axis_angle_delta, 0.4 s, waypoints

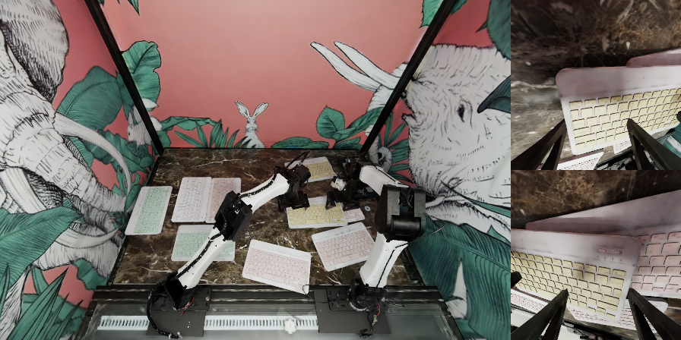R 338 -302 55, -7 21 -98, 3 -98 -21, 80. L 335 -126 41, -3 -30 -95, 7 -95 30, 81. Camera -132 60 869, 64 -1 -77, 0 -100 1

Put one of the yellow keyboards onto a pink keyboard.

right position: 1.8 -2.0 0.7; rotation: 0.50 0.07 0.86 10.8
left position: 0.2 -5.6 3.0; rotation: -0.59 -0.32 0.74 10.2; gripper: 8.0
